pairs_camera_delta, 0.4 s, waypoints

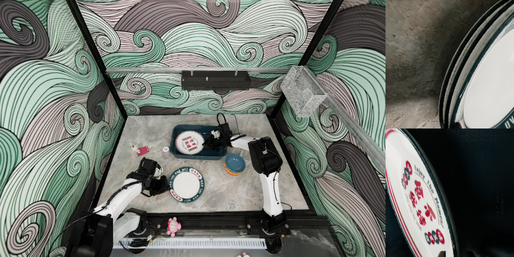R 78 110 1026, -74 25 63, 61 64 47, 18. L -130 317 829, 52 45 73, 82 -50 -27, 6. Camera 884, 0 -65 -76

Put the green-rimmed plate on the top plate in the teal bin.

R: position x=+12 y=-13 z=-26 rotation rx=+0.1 ry=+0.0 rz=+0.0 grip=+1 | L: position x=-2 y=-16 z=-24 rotation rx=+0.2 ry=+2.6 rz=-1.4 grip=-6
